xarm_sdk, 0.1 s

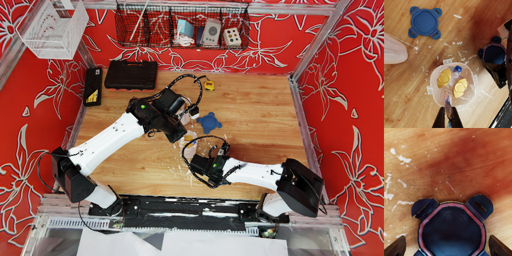R 169 -118 33, 41 -14 -90, -34 -94 -1, 93. L 253 38 201, 21 -38 -90, -83 -56 4, 6. Camera -112 -10 908, 48 1 -88, 4 -100 1
right.set_servo_cartesian([169.2, -117.9, 33.3, -179.5, -25.8, -20.1])
right.set_gripper_position(844)
left.set_servo_cartesian([253.3, 38.3, 201.0, 177.5, -25.8, -54.9])
left.set_gripper_position(54)

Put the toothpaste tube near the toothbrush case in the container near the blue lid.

right.set_servo_cartesian([169.4, -117.9, 33.4, -179.5, -25.8, -20.1])
right.set_gripper_position(847)
left.set_servo_cartesian([255.4, 36.2, 190.3, 178.3, -25.9, -54.9])
left.set_gripper_position(0)
